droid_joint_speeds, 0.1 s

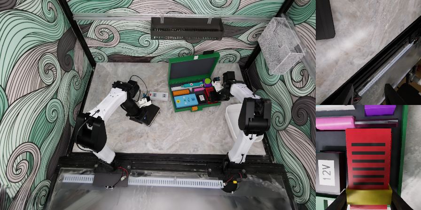R joints -2 112 79 -40 -11 -12, 426 -282 51, 29 18 -94, 22 -97 -12, 59. L joints -18 92 74 -81 34 10, 204 137 151, -30 -48 -82, -34 -75 57, 45. Camera -159 45 956, 50 3 -86, 3 -100 -1

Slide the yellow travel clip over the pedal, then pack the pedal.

[0.07, 0.02, 0.01, -0.03, 0.09, 0.03, 0.49, 0.00, 0.00, 0.00, 0.00, 0.00, 0.00, 0.51]
